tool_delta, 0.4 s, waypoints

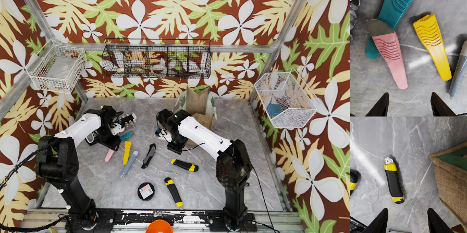R 24 747 412, 9 99 13, 44 -15 88, 52. L -325 806 444, -3 100 -4, 89 1 -45, 55. Camera 886, 0 78 63, 100 0 0

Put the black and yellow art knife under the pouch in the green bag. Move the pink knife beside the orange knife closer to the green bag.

R502478537512490487501 L499470502498502484501
